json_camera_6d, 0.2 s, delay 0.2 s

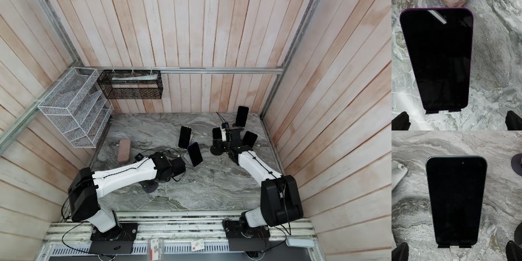R 149 64 910, -14 -12 98, 98 -14 12, 93. L -217 207 790, -47 19 86, 61 -63 47, 93. Camera 888, 0 -64 -77
{"right": {"position": [0.149, 0.064, 0.910], "rotation": [-0.123, -0.982, -0.141, 0.982, -0.141, 0.123], "gripper": 0.093}, "left": {"position": [-0.217, 0.207, 0.790], "rotation": [-0.632, -0.752, -0.185, 0.613, -0.632, 0.475], "gripper": 0.093}}

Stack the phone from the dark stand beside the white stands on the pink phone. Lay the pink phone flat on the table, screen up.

{"right": {"position": [0.149, 0.064, 0.910], "rotation": [-0.123, -0.982, -0.141, 0.982, -0.141, 0.123], "gripper": 0.093}, "left": {"position": [-0.233, 0.202, 0.780], "rotation": [-0.579, -0.780, -0.235, 0.608, -0.606, 0.513], "gripper": 0.093}}
